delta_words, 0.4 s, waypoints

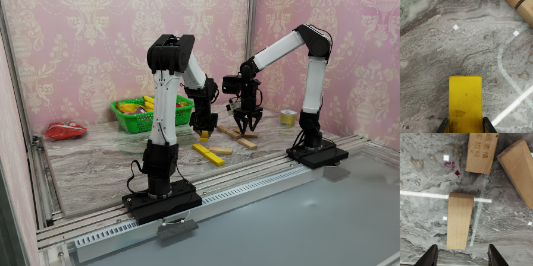R 187 427 1154, 2 100 -1, 80 -1 59, 51. L 20 440 1148, 8 87 49, 99 0 -17, 29. Camera 492, 0 36 93, 100 1 0

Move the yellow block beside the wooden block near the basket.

R down 5 near 10 cw 6 tipleft 1 open 1 L right 12 down 6 away 7 tipaway 2 cw 5 tipright 1 close 12
